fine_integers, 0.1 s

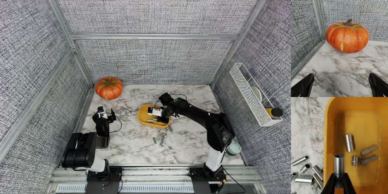R 316 -27 96, 8 39 -92, 98 -18 1, 14. L 366 350 124, 96 23 -18, 23 -97 0, 92. Camera -109 66 872, 63 0 -78, 0 -100 0
31645,-2670,9639,-21858,-18265,-4647,1412,36596,34993,12392,-22854,-2681,-19061,9160

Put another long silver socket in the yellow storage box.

36082,226,8384,-23079,-16036,-5923,0,36603,34993,12407,-22850,-2678,-19066,9160
